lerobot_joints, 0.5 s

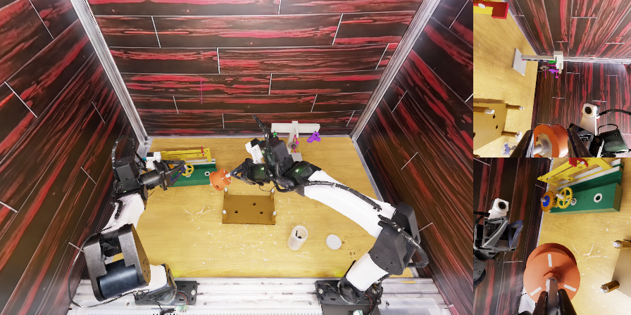R joints 44 95 82 -21 -22 53, 310 73 267, 32 80 -52, 19 -59 -79, 11. L joints 19 80 46 7 71 -65, 359 264 243, 59 -80 -14, 8 -11 99, 27. Camera -124 62 885, 63 0 -77, 0 -100 -1
{"right_j1.pos": 43.6, "right_j2.pos": 94.7, "right_j3.pos": 82.0, "right_j4.pos": -21.3, "right_j5.pos": -21.6, "right_j6.pos": 53.3, "right_grip.pos": 12, "left_j1.pos": 19.5, "left_j2.pos": 80.3, "left_j3.pos": 46.5, "left_j4.pos": 7.1, "left_j5.pos": 71.5, "left_j6.pos": -64.9, "left_grip.pos": 29}

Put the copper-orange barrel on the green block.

{"right_j1.pos": 37.1, "right_j2.pos": 102.3, "right_j3.pos": 76.8, "right_j4.pos": 4.2, "right_j5.pos": -36.3, "right_j6.pos": 67.1, "right_grip.pos": 0, "left_j1.pos": 16.4, "left_j2.pos": 80.5, "left_j3.pos": 39.7, "left_j4.pos": 40.1, "left_j5.pos": 68.8, "left_j6.pos": -89.5, "left_grip.pos": 30}
